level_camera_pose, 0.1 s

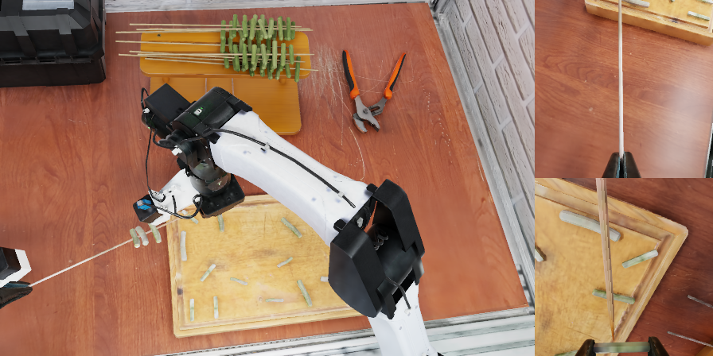R -12 769 298, 2 100 -2, -48 3 88, 34. L -280 768 149, 62 71 33, 48 0 -88, 1. Camera 872, 9 91 40, 99 -10 0
R497692325502600498452503588034 L430692287562571533548500412001

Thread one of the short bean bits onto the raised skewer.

R496691324501600499451501587031 L430692287562571533547500412000
